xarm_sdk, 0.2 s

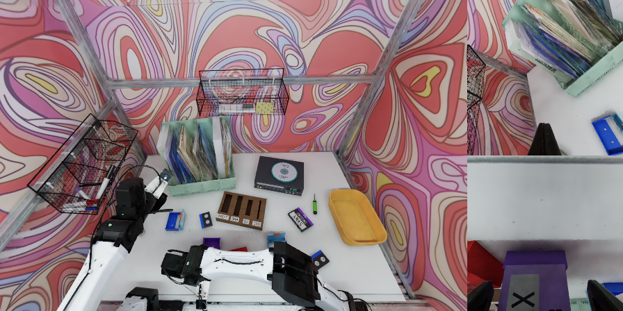R 140 129 53, 37 2 -93, 0 100 2, 89. L 327 305 269, 88 10 -47, -26 -73 -63, 0. Camera -89 3 843, 70 3 -71, 1 -100 -3
right.set_servo_cartesian([140.0, 129.5, 52.5, 178.8, 21.9, 179.6])
right.set_gripper_position(845)
left.set_servo_cartesian([327.3, 304.7, 268.9, -126.4, -37.9, -59.3])
left.set_gripper_position(0)

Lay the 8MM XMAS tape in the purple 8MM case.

right.set_servo_cartesian([131.8, 123.6, 83.1, 179.2, 21.8, 179.1])
right.set_gripper_position(847)
left.set_servo_cartesian([327.3, 304.7, 268.9, -126.5, -37.9, -59.3])
